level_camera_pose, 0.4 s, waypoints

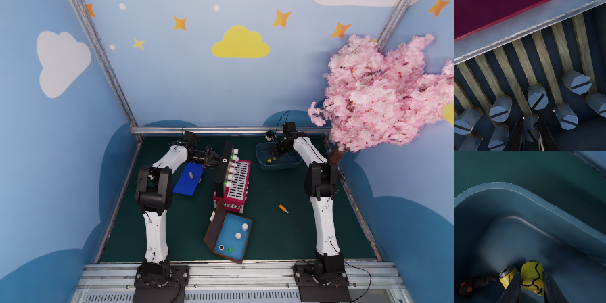R 266 852 715, -29 88 37, 79 1 61, 24. L -6 704 537, 98 15 -10, 15 -34 93, 17. Camera 903, 1 76 65, 100 -1 0
R566713429471588537579501561024 L499676384598515490515466593017

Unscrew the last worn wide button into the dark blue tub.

R567713429471588537579501561044 L499676384598515490515466593010
